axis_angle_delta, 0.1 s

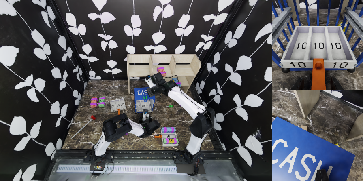R 409 -48 221, 52 31 -80, 52 -86 0, 2. L 302 -15 41, 93 7 -37, 7 -100 0, 41. Camera -134 55 883, 64 0 -77, 1 -100 1

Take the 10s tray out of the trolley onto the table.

right position: -0.2 -0.1 -0.6; rotation: -0.46 0.89 -0.02 1.6; gripper: 0.2
left position: 0.0 0.0 0.0; rotation: -0.94 -0.11 -0.31 0.1; gripper: 4.1
